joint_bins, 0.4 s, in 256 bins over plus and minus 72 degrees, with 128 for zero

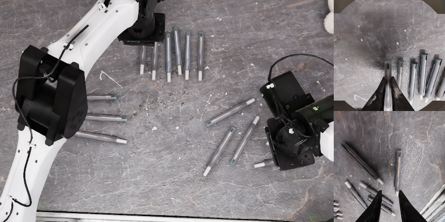R joints 25 77 41 -51 5 104, 194 -231 56, 7 -6 -100, -98 -19 -6, 35. L joints -29 147 131 -66 -5 -25, 473 59 31, 17 -1 -99, -6 -100 0, 13. Camera 6 13 838, 33 -1 -94, -2 -100 0

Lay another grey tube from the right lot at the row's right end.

128 128 128 128 128 128 97 128 128 128 128 128 128 0
